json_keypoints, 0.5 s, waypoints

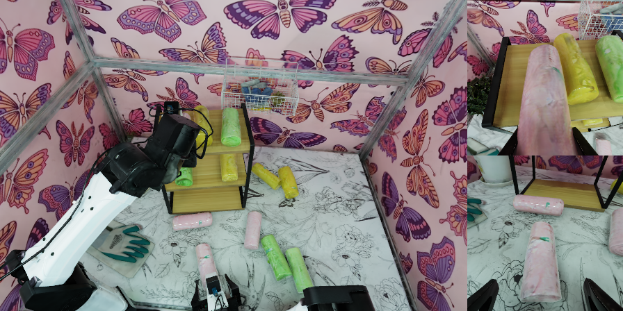R 102 57 84, 87 34 -36, 37 -93 2, 84. L 339 161 417, 85 9 -52, 10 -100 -1, 41. Camera -102 2 882, 67 3 -75, 7 -100 3
{"right": {"points": [-2.1, 16.2, 127.3, 82.6, 105.5, 83.3, 121.6, 9.2, 85.6]}, "left": {"points": [237.0, 150.4, 478.5, 342.2, 131.1, 416.2, 336.3, 191.6, 417.1]}}

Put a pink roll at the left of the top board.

{"right": {"points": [-2.1, 16.2, 127.3, 82.6, 105.6, 83.3, 121.6, 9.1, 85.6]}, "left": {"points": [242.2, 158.1, 480.8, 348.1, 155.0, 420.2, 340.5, 198.5, 420.8]}}
